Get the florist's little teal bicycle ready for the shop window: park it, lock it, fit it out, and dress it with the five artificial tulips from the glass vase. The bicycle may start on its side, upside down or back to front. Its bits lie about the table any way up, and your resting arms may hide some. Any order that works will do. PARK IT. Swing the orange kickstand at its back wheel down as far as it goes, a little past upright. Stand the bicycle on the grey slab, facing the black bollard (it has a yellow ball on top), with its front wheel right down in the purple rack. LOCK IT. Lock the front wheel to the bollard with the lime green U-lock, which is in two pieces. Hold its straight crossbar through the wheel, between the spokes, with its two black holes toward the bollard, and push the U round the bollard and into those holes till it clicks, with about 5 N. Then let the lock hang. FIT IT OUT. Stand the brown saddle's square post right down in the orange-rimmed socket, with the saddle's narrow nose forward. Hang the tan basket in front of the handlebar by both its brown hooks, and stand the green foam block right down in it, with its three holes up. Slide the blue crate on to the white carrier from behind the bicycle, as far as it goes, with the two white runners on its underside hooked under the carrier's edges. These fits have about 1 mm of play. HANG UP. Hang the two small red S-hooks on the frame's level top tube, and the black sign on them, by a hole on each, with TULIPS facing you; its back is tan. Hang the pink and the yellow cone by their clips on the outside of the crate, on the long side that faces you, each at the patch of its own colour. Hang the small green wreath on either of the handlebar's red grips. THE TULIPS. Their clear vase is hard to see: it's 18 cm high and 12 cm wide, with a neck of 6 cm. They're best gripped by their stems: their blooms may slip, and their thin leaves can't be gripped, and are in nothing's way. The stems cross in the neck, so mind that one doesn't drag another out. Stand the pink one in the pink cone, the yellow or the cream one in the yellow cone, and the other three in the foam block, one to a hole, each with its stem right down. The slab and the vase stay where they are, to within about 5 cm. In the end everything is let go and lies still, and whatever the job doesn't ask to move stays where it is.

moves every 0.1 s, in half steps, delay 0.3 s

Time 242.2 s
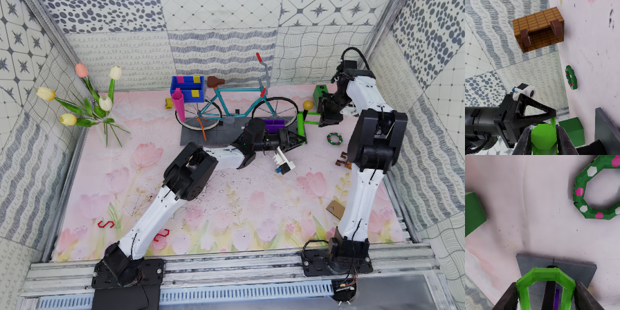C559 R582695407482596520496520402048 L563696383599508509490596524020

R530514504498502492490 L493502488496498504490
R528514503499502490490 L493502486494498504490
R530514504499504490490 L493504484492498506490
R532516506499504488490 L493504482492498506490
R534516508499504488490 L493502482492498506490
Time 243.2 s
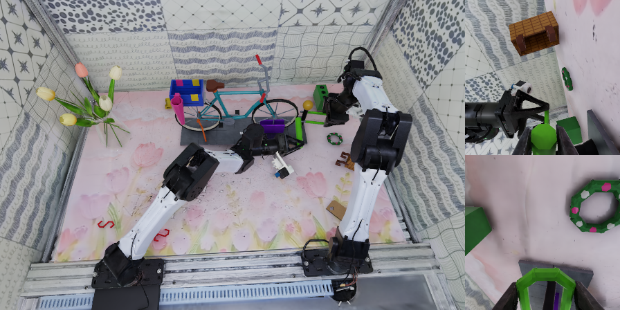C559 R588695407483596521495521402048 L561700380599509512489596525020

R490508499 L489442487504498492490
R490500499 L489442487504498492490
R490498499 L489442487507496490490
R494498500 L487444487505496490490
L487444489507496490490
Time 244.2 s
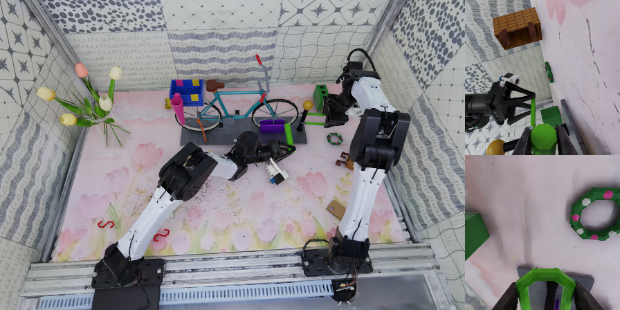C559 R588697407485597520496519402048 L554705379597513522483597519020

L497448490504500492490
L497448490504502492490
L497448490506502492490
L497448488504502492490
L497448488504502492490
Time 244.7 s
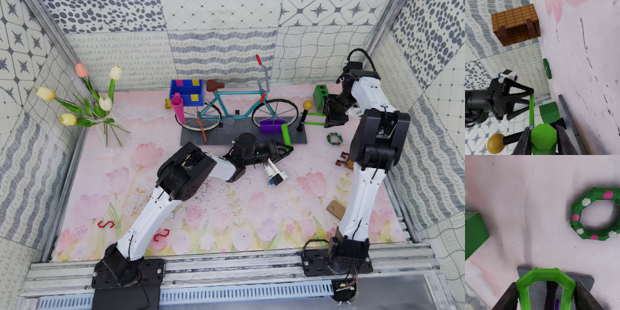C559 R588697407485597520496519402048 L553705379596513524482597518020

L499448488504502492490
L501448490504504492490
L503448490504504492490
L503448488504504492490
L503450490504504492490
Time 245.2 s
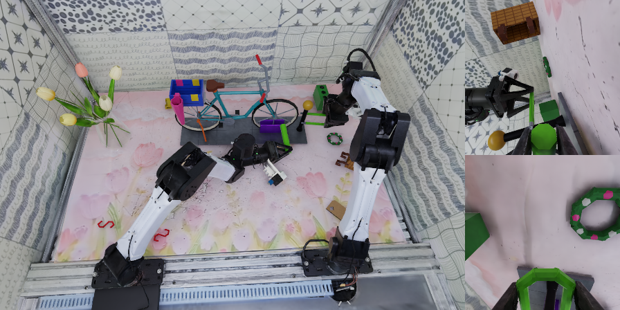C559 R588697407485597520496519402048 L552705379596513526482597518020

L504462492504504494490
L504482494502504496490
L504502492
L502512492
L500512494
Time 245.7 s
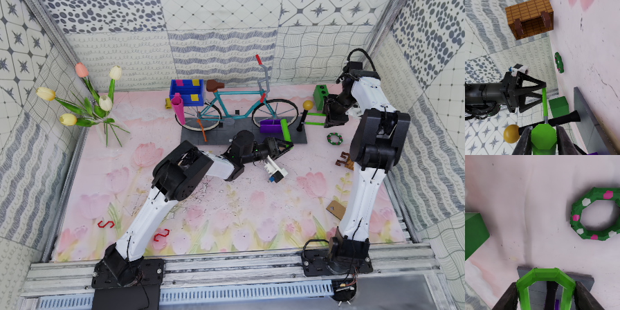C559 R588697407485597520496519402048 L552697379596509527485597521020

L500512496
L500512498
L500510498
L500510500
L500510500
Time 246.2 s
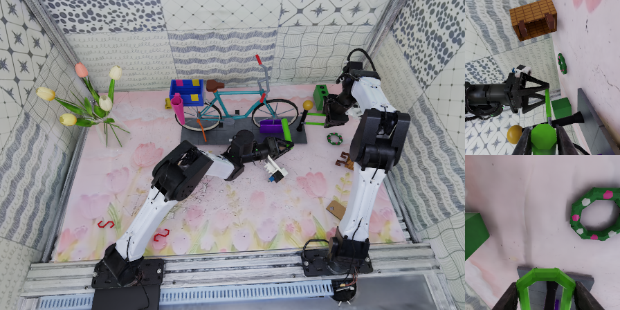C559 R588697407485597520496519402048 L552697378596508525486597521020

L500510500
L500510500
L502510500
L504512500
L506512502
L508512504
L510514505
L512514505500502502490
L514514505
L514516503
L514516503
L516516501
L516516499500502504490
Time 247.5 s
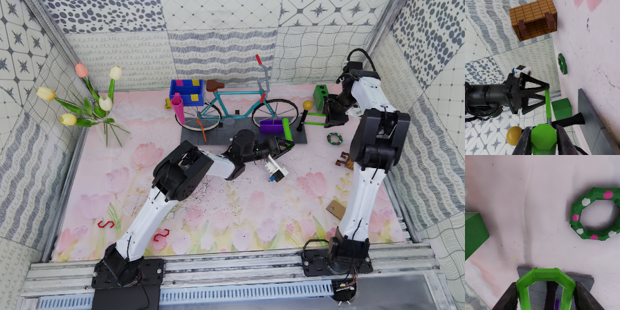C559 R588697407485597520496519402048 L553697379597508525486597521020

L516516499
L516516499
L516514499
L514516499
L512514501
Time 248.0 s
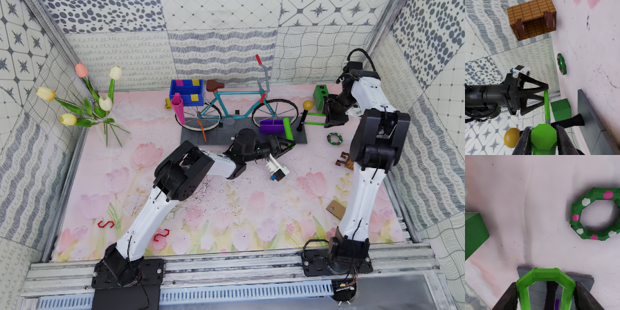C559 R588697407485597520496519402048 L554697380596509525486597521020

L512512503
L512512505
L510510505
L508512504
L508512506
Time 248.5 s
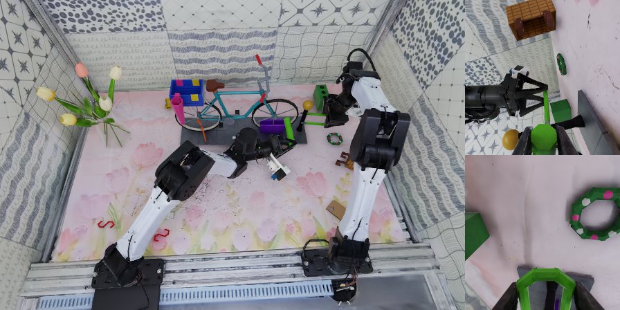C559 R588697407485597520496519402048 L554697380596509525486597521020

L506512506
L506514506
L504514504
L504514504
L504512502
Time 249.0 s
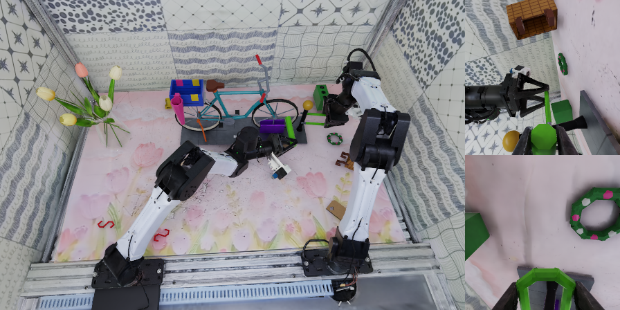C559 R588697407485597520496519402048 L555697381597509524486597521020

L506512502
L504512502
L502508502
hold
hold
hold
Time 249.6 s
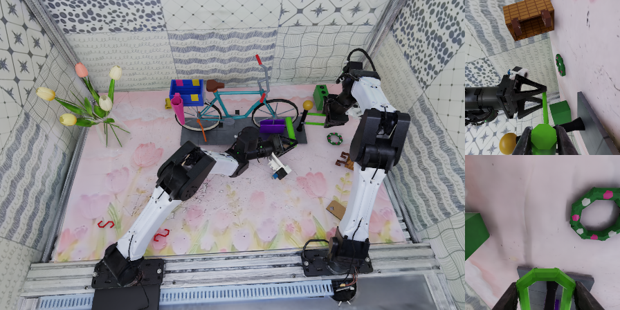C559 R588697407485597520496519402048 L556699381597510524485597521020

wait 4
L500498502
L500498504
L500498506
L500500504
L500504504
L498506504
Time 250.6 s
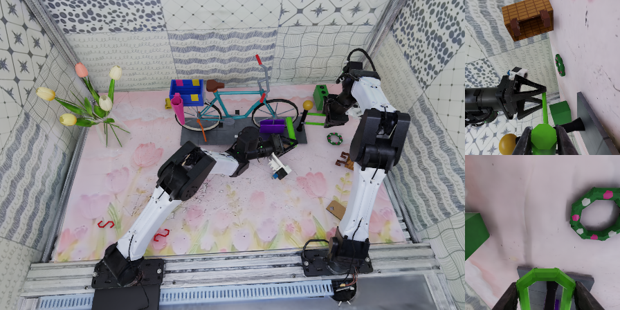C559 R588697407485597520496519402048 L556698382597510524485596522020

L498506506
L496506508
L495506510
L495506510
L495506510
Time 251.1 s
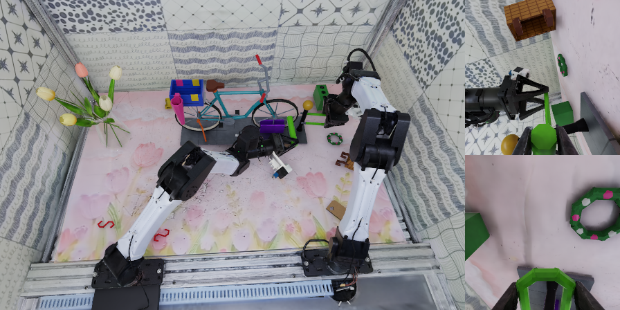C559 R588697407485597520496519402048 L557697382597509523485596522020

L495506510
L495506510
L495506512
L495506512
L495506510
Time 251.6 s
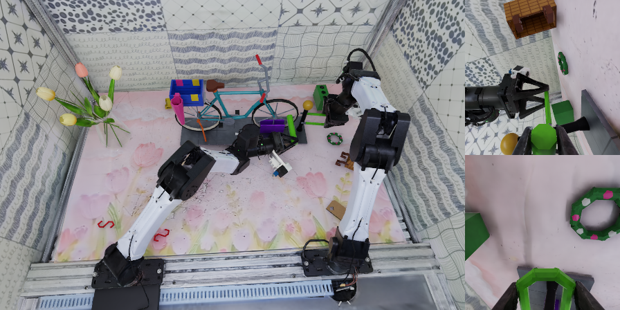C559 R588697407485597520496519402048 L557697383597509523486596522020

L493506510
L496508508
L496508506
L496508504
L496508502
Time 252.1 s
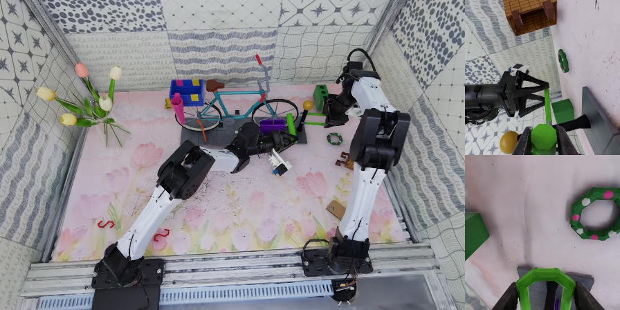C559 R588697407485597520496519402048 L556697385597509523486596522020

L496508502
L496508502
L496508502
L498506500
L498504500
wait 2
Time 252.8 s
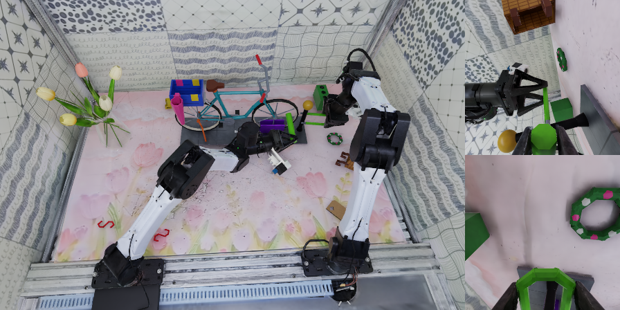C559 R588697407485597520496519402048 L556697385597510523485597522020

R500498502502498500490 L500502502
R498498502502496500490 L500500504
R498496504502494500490 L500500506
R498496504502492500490 L500498508
R498494506502490500490 L499494510
R496498504500490500490 L501488510
R496502504500490500490 L503486512
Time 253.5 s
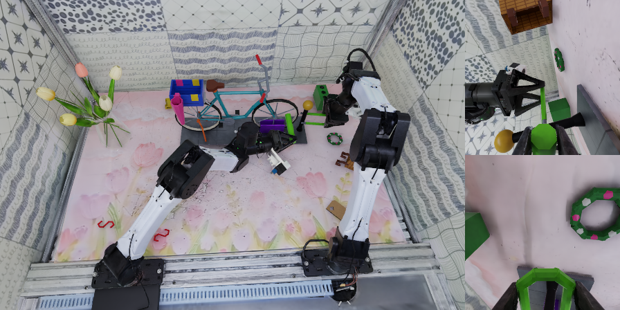C559 R588697407484597520497520402048 L555698386597511523484597521020

R496508502498490500490 L503486514
R496512500496490500490 L503488514
R496514500496490500490 L501490514
R496518500496490500490 L501490514
R494524500494490500490 L501488512
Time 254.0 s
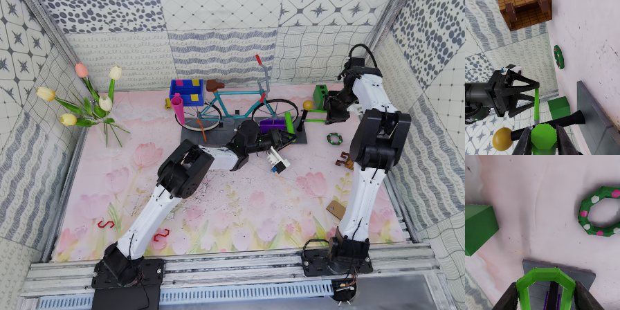C559 R587693409484596522501522403048 L555698387597511523484597521020

R494526500494490500490 L501488512
R494524502496488500490 L503488512
R492528500494488502490 L503490514
R490528499494490502490 L503490514
R490528501494492502490 L501490514
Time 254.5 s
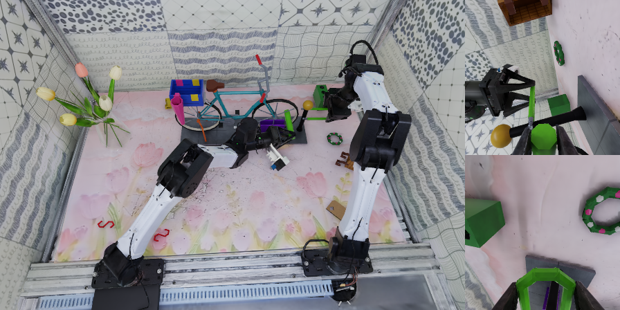C559 R587691410484596523505524403048 L555697390597511524484597521020

R488530497494494502490 L501490514
R488530497494494500490 L501490512
R486532497494494500490 L503490510
R486532497494494500490 L506492508
R486530497494496502490 L506492508
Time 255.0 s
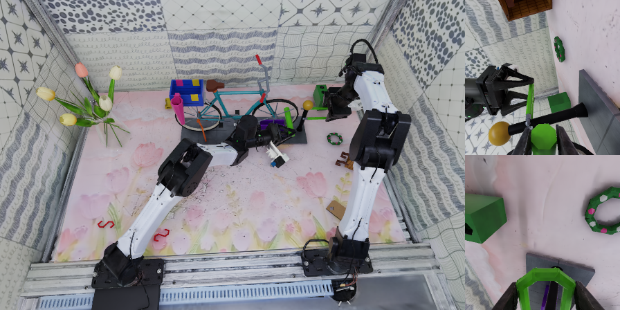C559 R587690410483596523507524403048 L555697392597511524484597521020

R488530495494496502490 L506490506
R488530495494496500490 L506490506
R486530495494498500490 L506490508
R486530495494498500490 L506490508
R486530495494498502490 L506490508
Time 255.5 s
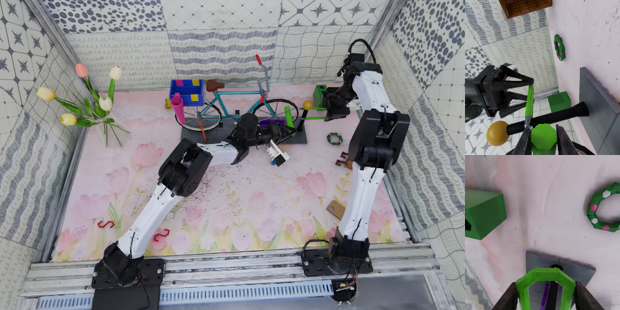C559 R586690410483596523508524403048 L555697393597511523484597520020

R488530495494498502490 L506492508
R488530493494498502490 L506490508
R486530493494498500490 L506490508
R486528493494498500490 L504490506
R486526495 L504490504
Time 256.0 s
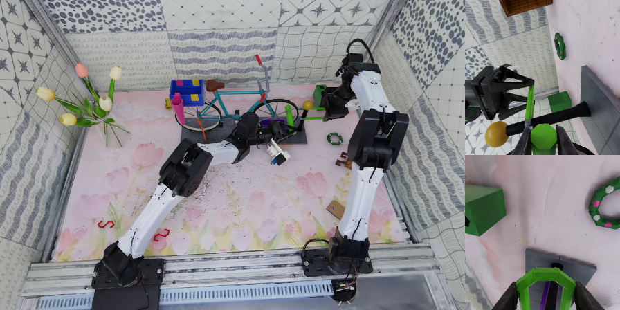C559 R584690410482596522509524403048 L556697394597511523484597521020

R488524497 L502492502
R492524498 L502490502
R494524496 L502490502
R494524496 L502490502
R494524496 L502492502
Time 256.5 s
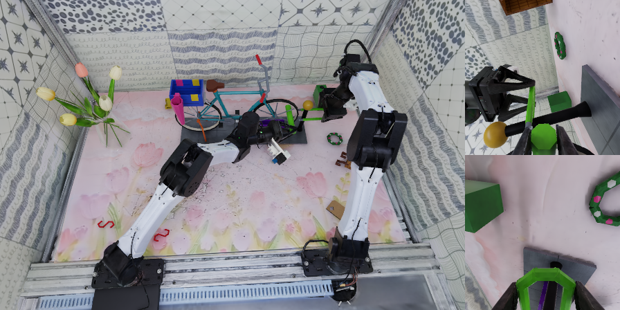C559 R583691410482596521510523403048 L556697395597511523484597520020

R494518498 L502496502
R496512500
R498510502
R500510500
R500508498
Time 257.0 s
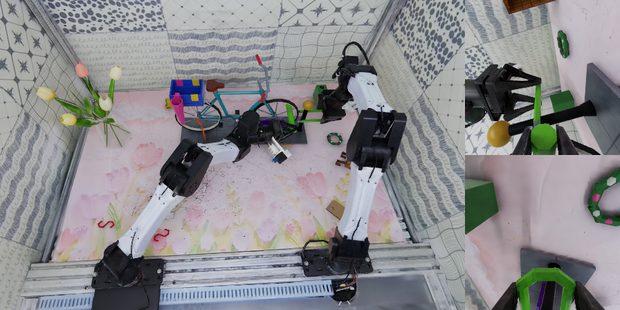C559 R582693409482596520510522403048 L557695395597510523485597521020

R500508498
R500508498
R500508498
R500506498
hold
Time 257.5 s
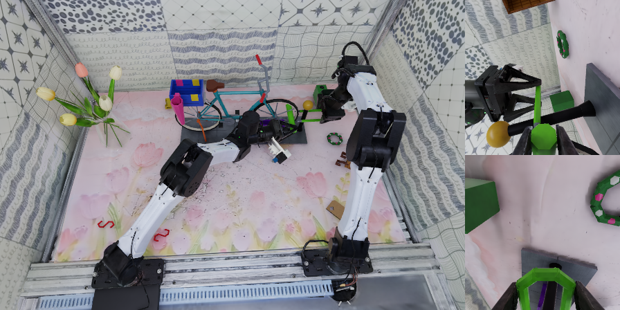C559 R582693409482596521510523403049 L557696395597510523485597521020

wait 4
R498500498
hold
hold
R496498500
R496496500
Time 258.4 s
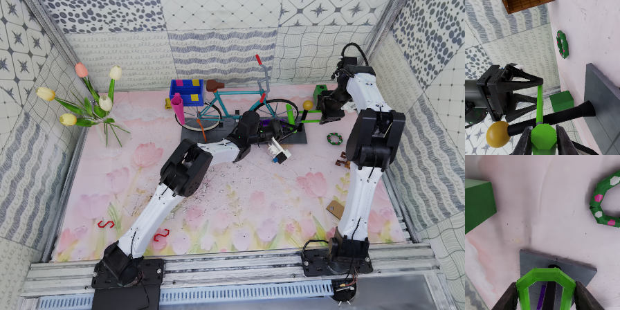C559 R582694409482596520510522403049 L557696395597510523485597521020

R496496500
R496496502
R498494502
R498496502
R500496502500500498490
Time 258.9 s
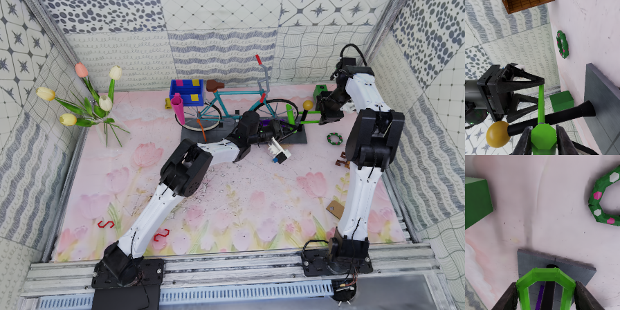C559 R581695409481596519510521403049 L557696395597510523485597521020

R500494502
R500494502
R502494502
R502494502
R502494502
R502494502
hold
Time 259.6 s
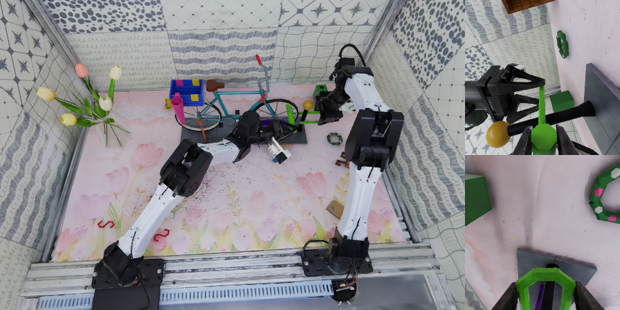C559 R581695409481596519510521403049 L557696395597510523485597521020

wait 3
R500502502
hold
R500504502
R500506500
R500508500
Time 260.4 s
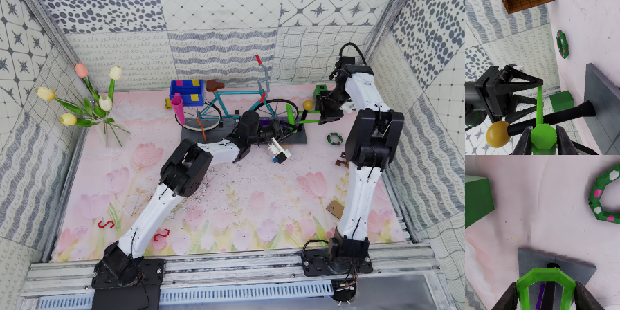C559 R581694409482597519510521403049 L557696395597510523485597521020

R500510500
R500510500
R500512500
R500512500
R500512500
R500512500
R500512500
R500512500
R500512498
R498510496
R498508498
R500504498
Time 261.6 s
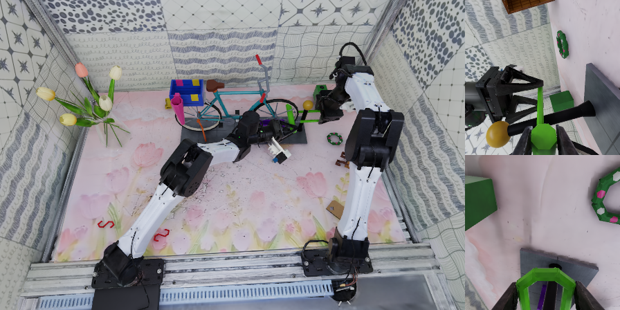C559 R581694409482596520510522403049 L557696395597510523485597521020

hold
hold
hold
R500498500
R498498500
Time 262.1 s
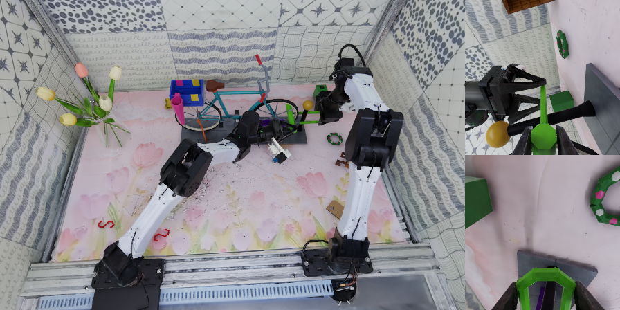C559 R581695409482597519510521403049 L557696395597510523485597521020

R496498500
R496496500
R496496500
R496496500
R496496498
R496496498
R494496498
R494496498
R494494498
R492494498
R490494497
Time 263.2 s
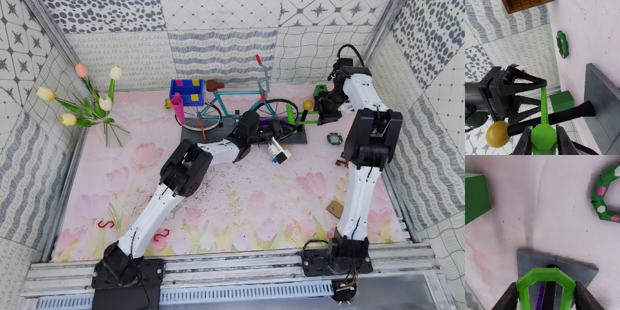C559 R580695409482597519511521403049 L557696395597510523485597521020

R490492497
R488492497
R486490495 L502496498
R488490495 L502496498
R488490495 L500496500
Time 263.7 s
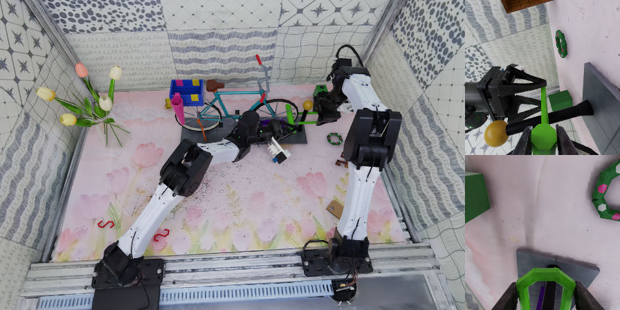C559 R579696409482597519510521403049 L556696396597511524484597521020

R490488493 L500496500
R490488493 L500496500
R490488493 L500496500
R490488493 L500496500
R490488493 L500496500
R490488495 L500494500
R492486496 L502494498
R494488496 L502494498
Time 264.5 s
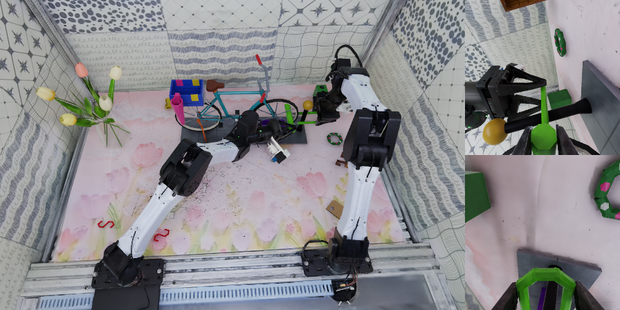C559 R579696409483597519510521403049 L556697396596511524484597520020

R494490496 L502494498
R494492498 L502496498
R496496498
hold
R508500498
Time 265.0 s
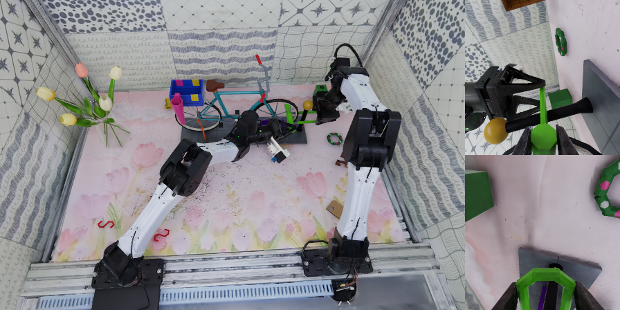C559 R578695409484597520510522403049 L556696396597510524485597521020

R510502499
R510500499
R508500498
R506500498
R504500500
hold
R500500500
R498500500 L502500502498502502490
R496500500 L504500502
R496500500 L504500502
R496500500 L506500504
R494498500 L506500504
R492498500 L508500502
R490498499 L508500504500502500490
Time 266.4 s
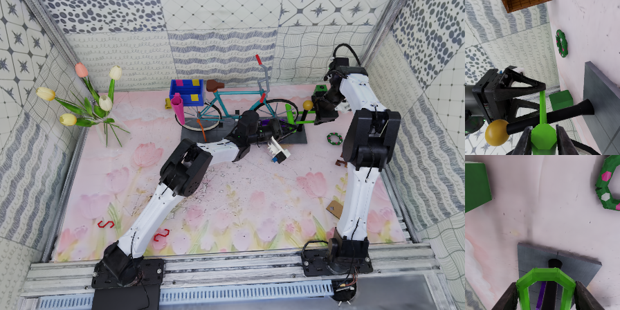C559 R577695409483597519510521403049 L556696396597510523485597521020

R488498499 L510500505
R484498499 L510500505
R484500497 L508500502
R482500497 L508502500
R482500497 L508500500
